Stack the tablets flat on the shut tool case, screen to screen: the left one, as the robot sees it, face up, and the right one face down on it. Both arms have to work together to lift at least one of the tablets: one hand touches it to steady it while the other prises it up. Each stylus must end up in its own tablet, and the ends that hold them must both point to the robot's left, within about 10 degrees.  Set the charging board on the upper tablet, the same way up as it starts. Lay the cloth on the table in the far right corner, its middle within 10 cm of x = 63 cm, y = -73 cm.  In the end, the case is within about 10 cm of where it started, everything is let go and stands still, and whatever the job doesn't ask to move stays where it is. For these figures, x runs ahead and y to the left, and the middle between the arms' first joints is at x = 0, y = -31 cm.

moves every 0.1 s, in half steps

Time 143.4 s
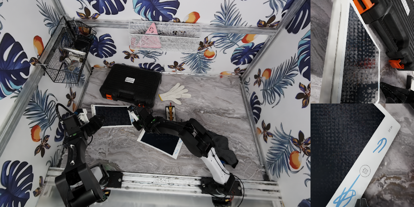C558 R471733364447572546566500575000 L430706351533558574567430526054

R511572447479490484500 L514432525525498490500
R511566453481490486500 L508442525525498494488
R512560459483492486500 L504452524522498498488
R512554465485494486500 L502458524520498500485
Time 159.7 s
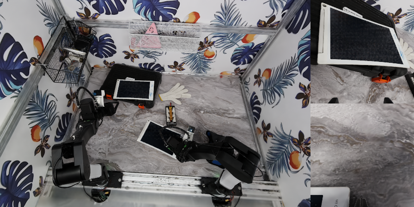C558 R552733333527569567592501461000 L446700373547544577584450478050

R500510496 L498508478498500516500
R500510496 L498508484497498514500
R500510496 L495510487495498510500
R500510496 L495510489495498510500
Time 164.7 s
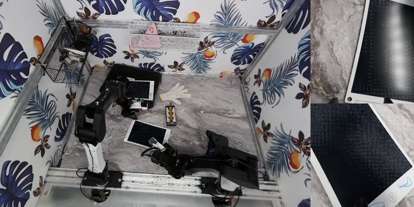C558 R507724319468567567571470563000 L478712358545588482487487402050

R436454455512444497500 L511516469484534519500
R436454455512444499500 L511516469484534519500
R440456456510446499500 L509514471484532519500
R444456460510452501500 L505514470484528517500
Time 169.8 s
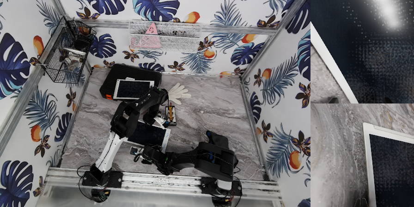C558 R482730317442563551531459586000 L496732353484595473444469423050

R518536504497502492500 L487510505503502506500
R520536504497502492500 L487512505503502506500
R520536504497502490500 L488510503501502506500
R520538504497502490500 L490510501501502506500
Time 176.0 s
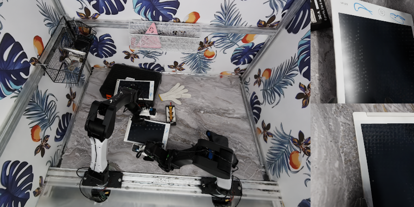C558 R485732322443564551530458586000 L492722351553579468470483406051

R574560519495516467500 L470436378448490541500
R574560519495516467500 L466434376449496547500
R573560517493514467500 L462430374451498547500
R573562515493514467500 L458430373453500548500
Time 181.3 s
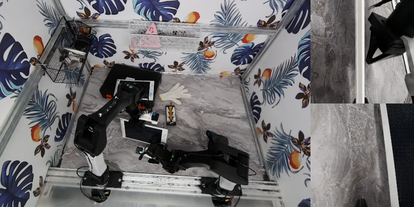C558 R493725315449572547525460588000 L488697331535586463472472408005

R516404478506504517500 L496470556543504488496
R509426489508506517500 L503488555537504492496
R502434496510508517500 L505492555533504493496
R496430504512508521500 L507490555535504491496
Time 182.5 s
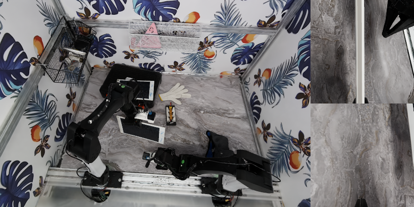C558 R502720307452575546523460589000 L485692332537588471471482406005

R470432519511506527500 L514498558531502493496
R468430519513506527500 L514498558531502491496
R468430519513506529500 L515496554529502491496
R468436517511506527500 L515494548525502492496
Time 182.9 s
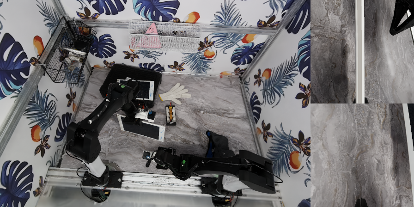C558 R502717308450572548526459588000 L486692335537590476470487406005

R473450513508504523500 L514494538519502494496
R479468510505502515500 L513494529515500493496
R483480506503502508500 L510494521511500495496
R488486503 L507498511504500496496
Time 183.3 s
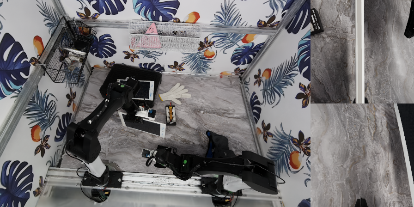C558 R499713309446567551530459586000 L487692339539590482469495405005

R492490503 L504498504
R496496500
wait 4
R502504500
R502504500
R502504498
R502506498
R502506500
R502504500
R502504498
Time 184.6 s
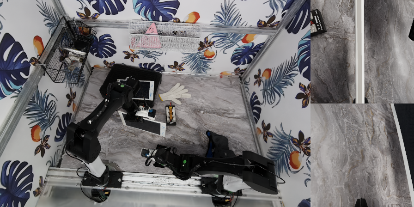C558 R498711310445566551531459586000 L487692339540590483469496405005

R502504498
hold
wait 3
R512498503496506500500 L492496515512496499496
R523492506494512501500 L485492531522494498496
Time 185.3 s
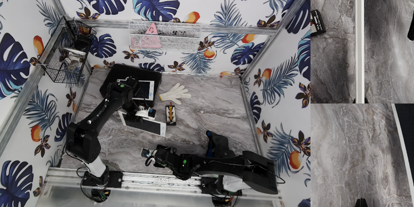C558 R499712309446567551531460586000 L487691340540590484470496405005

R541484510490524503500 L471484545537490496496
R557470518485534507500 L459478552549488497496
R566464523483542506500 L450474555555486497496
R572466525481546506500 L450472559556486500496
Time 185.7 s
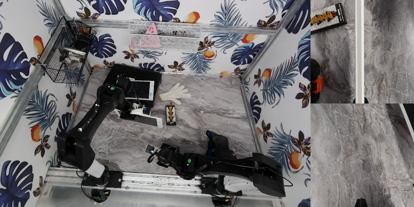C558 R506708311451569553544466583000 L481687345545589503477515404005

R576472524481546504514 L451474564556484500496
R582478520480546502505 L451476565556484500496
R593482519480546502500 L451474569558484500496
R599484520480546502500 L451468571560484500496
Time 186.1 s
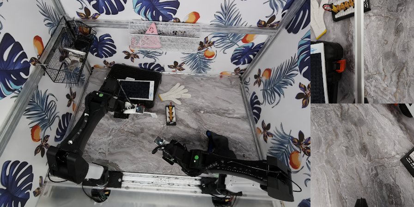C558 R516704314461573556562475575000 L473684351545585526485536408005

R605490516482544502512 L454462574560484498496
R607496511482542502512 L456460574560484498496
R590504505484534500507 L467464565552488499496
R592512501482530498509 L473466572552488499496
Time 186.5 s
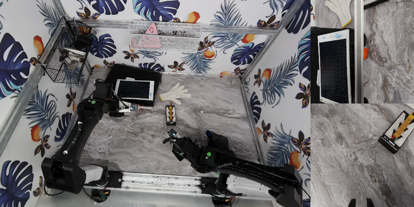C558 R530700317470575558577483562013 L468681358545577546492555417005

R597522498480530496508 L478468580554488499496
R591524495480526496500 L480470576550488499496
R591522491480526498509 L487474589554490499496
R593522491478526498509 L492476602558490500496
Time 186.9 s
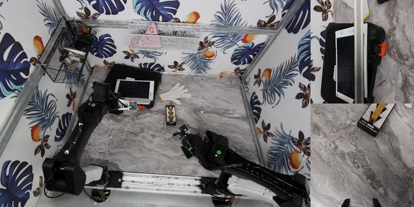C558 R543700319478579558586487550025 L466681366545567559495567426005

R583524490480524498505 L494478598554492499496
R582524486480524498507 L498490604552492501496
R580524482478524500506 L501496611554492501496
R574524481480520500500 L502496601550492501496
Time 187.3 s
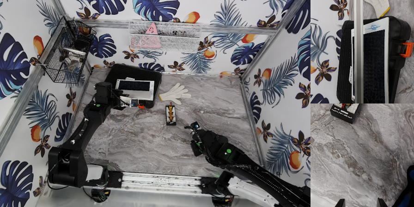C558 R554700320485582556592491539033 L467684376545558567496577436005

R575522477478522500505 L504500599548492501496
R573522473476522500505 L506498599548492499496
R561522474478518500500 L505492587544492498496
R565518472478522502505 L504502581538492500496
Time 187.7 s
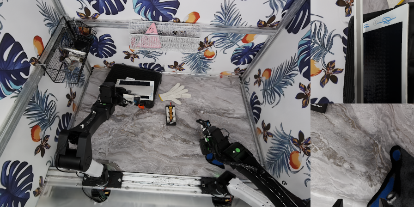C558 R567702319493586550597495522039 L468693389545550574496584446005

R569514471478524504505 L506506577534492501496
R581512470478530504507 L509510575530492501496
R583508470477530506500 L509510571526492501496
R551504475483514504500 L506484557526492501496
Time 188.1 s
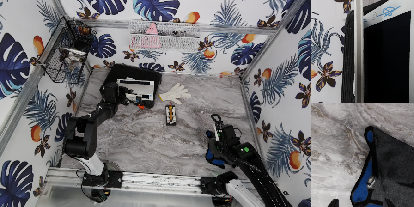C558 R582703316502590543600498500046 L469700397545547576496586449005

R540500478483510504505 L505478547524492498497
R534500479485508505500 L502482536520492500496
R544500482485514507500 L502488536518492500496
R528500485489506505500 L501486530516492500496
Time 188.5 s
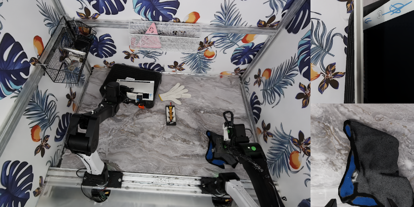C558 R590703314505592538599499489051 L470701400545545577496588452005

R518502486489502505500 L499488526514492499496
R513502487491500505500 L500492520512492499496
R517500488491504505500 L500494520512492499496
R515500489493504505500 L498496518510492501496
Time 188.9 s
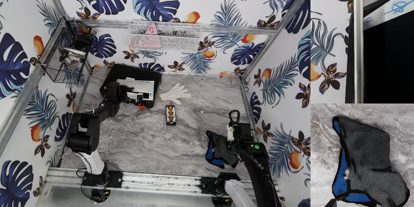C558 R593703313506594534599499485051 L470702401545544578496588453005

R511500489493502505500 L498496518510492501496
R511500491494502503500 L498498516508492501496
R511500491494502503500 L498500516508492501496
R511500493494502503500 L498502516508492501496
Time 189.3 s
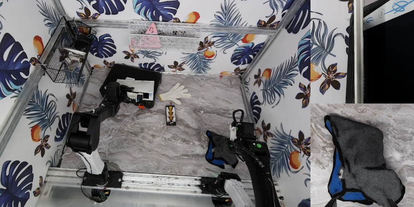C558 R596703313507595532598499481051 L470702401545543578496588454005

R507500493496500504500 L498502516506492501496
R499500494498498504500 L499502514506492501496
R495500493498496504500 L499502512506492501496
R495500493497496506500 L497500512506492501496
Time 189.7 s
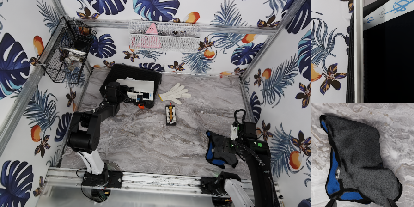C558 R597703312508595530598499479051 L470702402545543578496589454005

R495500493497496506500 L497502512506492501496
R495500493498496504500 L497500510506492501496
R494500495 L495500508504494500496
R496500498 L494500503
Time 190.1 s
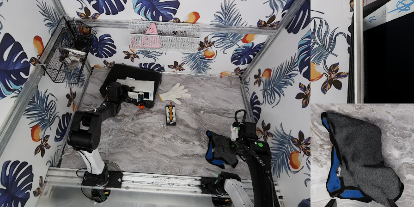C558 R597703312506595530598500480051 L471702403544541580497589455005

L494498501
L496498500
hold
hold
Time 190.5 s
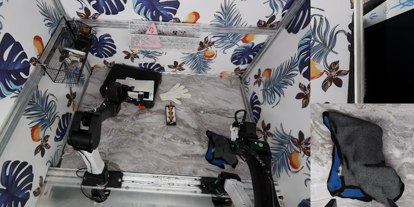C558 R597703312505595529598500481051 L470702403542541581497590456005

hold
L501510492490500499514
L501520486482500500509
L500530480472500501519
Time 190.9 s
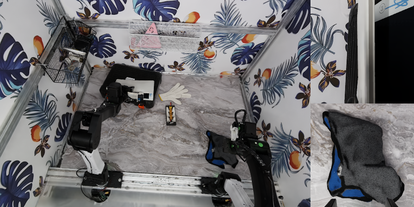C558 R597703312505595529598500481051 L470704402542544579497588452017

L500530476468500501511
L500522478470500499515
L502514478474500499509
L502506476480502498506
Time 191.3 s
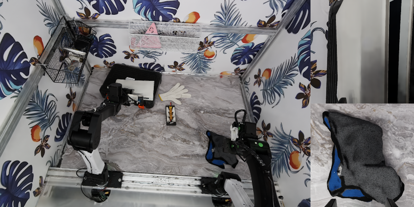C558 R597703312505595529598500481051 L469710399541555573496581442033

L502500476486502499500
L503494474490502497500
L503496468490502497500
L504498464492502497500
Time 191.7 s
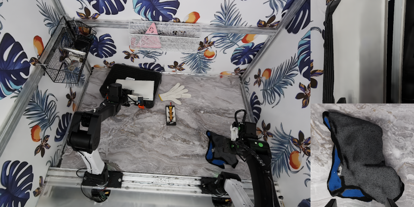C558 R597703312505595529598500481051 L469710397540557572497579439034

L504496464492502497500
L504496464494502497500
L506496464494502499500
L506490460494502499500
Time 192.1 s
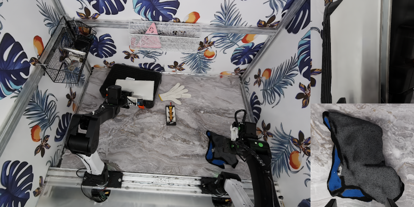C558 R597703312505595529598500481051 L469710393540557571497579439034

L504486458494502499500
L503476452
L501466448
L500454444499500494500
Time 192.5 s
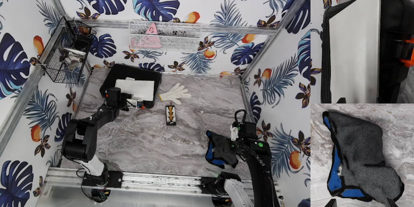C558 R597703312505595529598500481051 L469707388541557571497579439034

L498456440495496491500
L492466439489488485512
L490474441486480479512
L486480442483474472518
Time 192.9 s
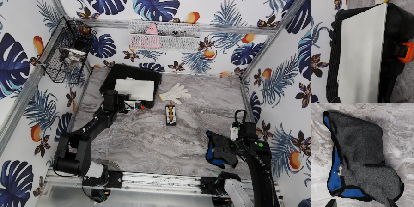C558 R597703312505595529598500481051 L467700380540554574506579439048

L481482446481468466512
L481478448479464464517
L479478450480462462512
L479478450480462460517
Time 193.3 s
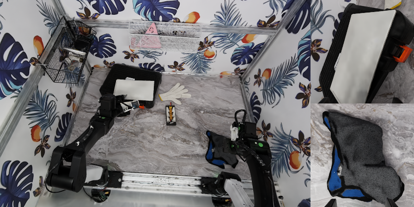C558 R597703312505595529598500481051 L465695374536551578530573438070

L477484449480462460512
L477486449480462460517
L477488449480462460512
L484494462483472472506
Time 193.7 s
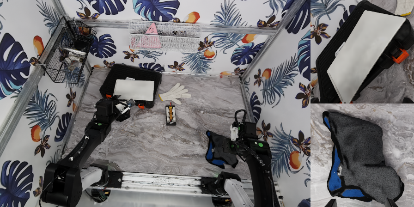C558 R597703312505595529598500481051 L461690368532548582554562443090

L491504473486484482500
L496514483487492493500
L497516486488496497500
L499512488492498499500
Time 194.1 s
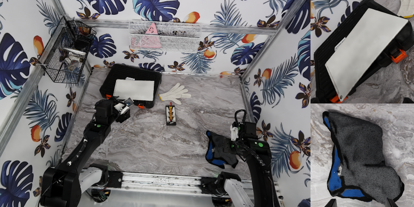C558 R597703312505595529598500481051 L461690366530550582560557444090

L501510488494500499500
L501506490
L499504492
L500500496
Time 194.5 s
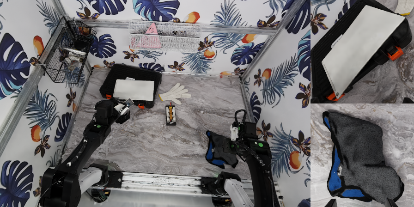C558 R597703312505595530598500481051 L461691365530551580560555442090

hold
hold
hold
R504520520
R508540541
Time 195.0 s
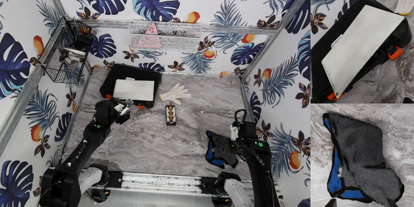C558 R597704313505595530598500481051 L460691365530552580560555442090

R511558555
R511564555
R510548545
R508536539508500499500
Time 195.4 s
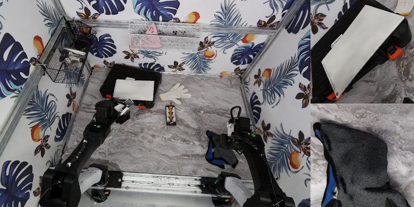C558 R598713321505596527598500481051 L460691365530552580560555442090

R507532531508500499500
R506536523
R505532515
R503528510
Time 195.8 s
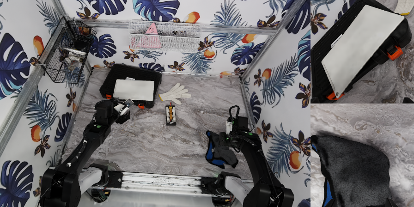C558 R599716325505595529598500481051 L460691365530552580560555442090

R502528504
R502530498
R500530496
R500530496
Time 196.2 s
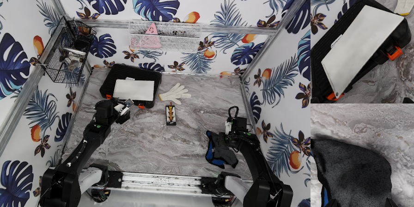C558 R599719326505595530598500481051 L461691365530552580560555442090

R500524496
R499520494
R499514494
R499514492
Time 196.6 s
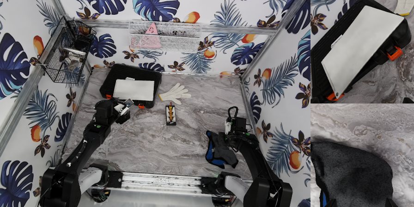C558 R600720326506595531598500481051 L461691365530551580560555442090

R499514490
R499514488
R499512490
R499506494
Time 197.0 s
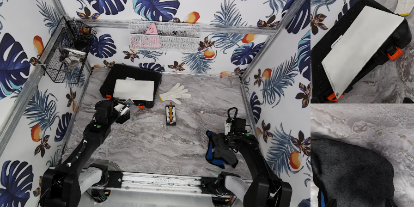C558 R599722325505595530598500481051 L461691365530551580560555442090

R498502496
hold
R500508498
R500512498
R500514500
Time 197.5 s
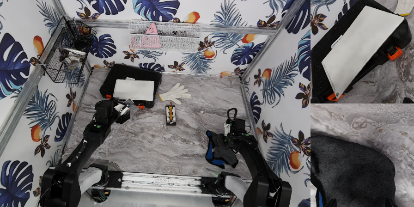C558 R599723324505596529598500481051 L461691365530551580560555442090

R500514502
R499514506
R500514504
R500516504
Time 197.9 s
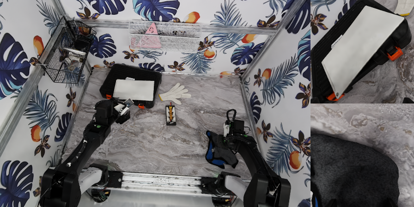C558 R599726324505596528598500481051 L461691365530551580560555442090

R499516506
R500516504
R500500500
R500500500
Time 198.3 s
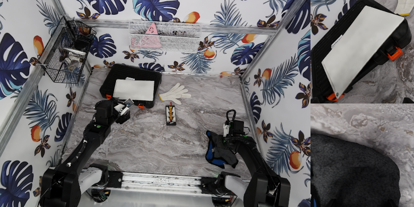C558 R599726324505596529598500481051 L461691365530551580560555442090

hold
hold
R500500500500500500460
R500500500500500500460
R500504496498500500466
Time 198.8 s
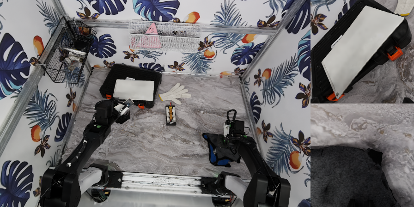C558 R600726325505595530598501481011 L461691365530551580560555442090

R499504494496500500486
R498504496496500500491
R498502496498500500492
R500500496498500500492
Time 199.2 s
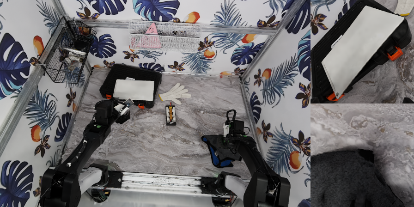C558 R600727325505595529598501481008 L461691365530551580560555442090

R500468498
R500438498
R500410502
R501394506
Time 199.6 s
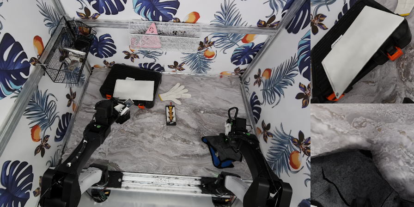C558 R599721324505596528598501481009 L461691365530551580560555442090

R500394502
R498398496
R499400494
R499400492
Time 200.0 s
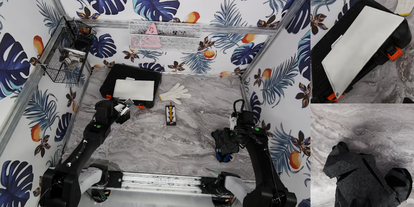C558 R600704326505596529598501481009 L461691365530551580560555442090

R499428492
R497458492
R497484492
R498488496
